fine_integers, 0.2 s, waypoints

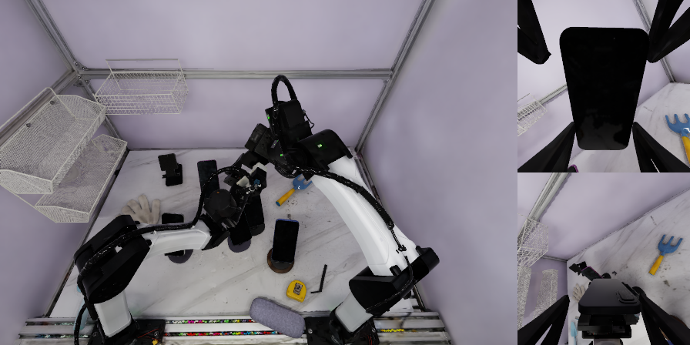R 389 -94 357, 72 27 -64, -18 -82 -54, 92. L 407 -52 276, 91 -35 20, -19 -81 -56, 71. Camera -57 -62 795, 64 -1 -77, -1 -100 1
38856,-9399,35715,-24430,5285,-9792,9185,40700,-5163,27591,-16614,8793,-22890,7118

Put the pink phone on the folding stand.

38023,-9869,35871,-24603,5398,-9686,9250,40498,-4979,28187,-16558,8614,-23063,5786
